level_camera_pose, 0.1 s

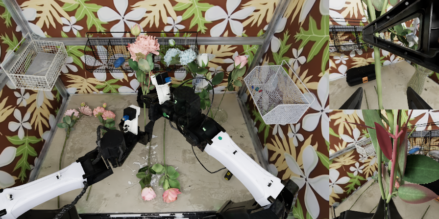R -69 473 425, -77 16 62, 64 27 72, 4. L -68 543 394, 45 4 89, 89 -5 -45, 63. Camera 899, 0 78 62, 100 0 0
R483618356423516562564527572004 L483636349545504589589495455063

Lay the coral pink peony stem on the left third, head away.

R482619356423516562564527572000 L485634353545503589589496455064
